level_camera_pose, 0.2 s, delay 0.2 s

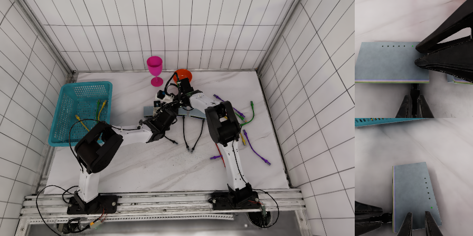R -74 878 538, -82 57 2, 4 2 100, 15. L -84 887 478, -7 69 72, 100 0 9, 11. Camera 915, 1 88 48, 100 -1 0
R482719385418557502504502600015 L479722369493569572600500509011

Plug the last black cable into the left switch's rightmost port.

R482711384420560502505504600016 L481704370500562579599489508010
